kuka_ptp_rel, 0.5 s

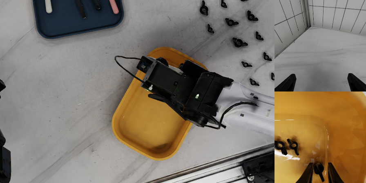R joints 44 95 52 -35 21 -2, 263 -129 30, 39 -12 -91, 63 -69 36, 28. L joints -3 91 24 48 -22 -9, 395 349 99, 89 33 -32, 35 -94 3, 91. Camera 156 8 772, 14 -3 -99, -29 -96 -1

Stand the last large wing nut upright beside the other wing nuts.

R: PTP_REL {A1 0.15, A2 -1.47, A3 0.95, A4 -2.10, A5 0.01, A6 -0.47}
R: GRIP(0.0)
L: GRIP(91.6)
